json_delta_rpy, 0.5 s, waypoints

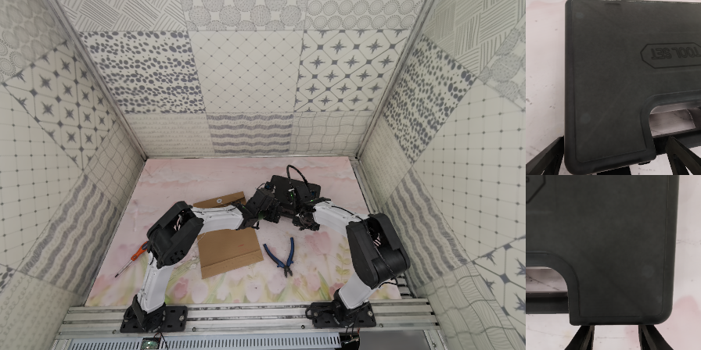R 320 -226 49, 32 -12 -94, -32 -95 1, 41. L 389 -84 57, 60 -40 -70, -45 -88 11, 93. Camera -110 -42 874, 64 -1 -77, -2 -100 0

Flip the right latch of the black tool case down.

{"right": {"position": {"x": 0.6, "y": 0.1, "z": -0.3}, "grip": 0.29}}
